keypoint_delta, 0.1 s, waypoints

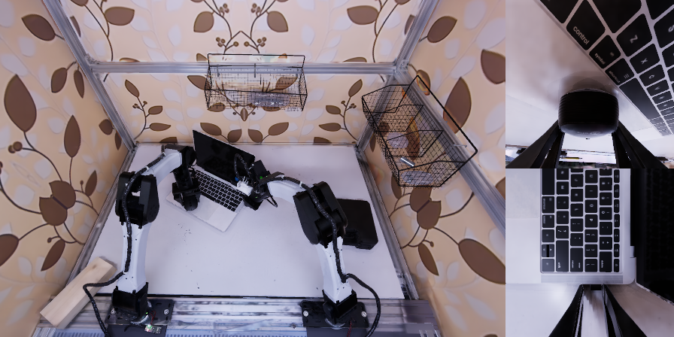R -26 871 533, -40 89 22, 49 1 87, 21. L -264 859 530, 5 98 -21, 96 1 28, 57. Camera 888, -1 77 63, 100 1 0

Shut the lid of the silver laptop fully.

R518483490504501508501500499 L496479499459499486537499509
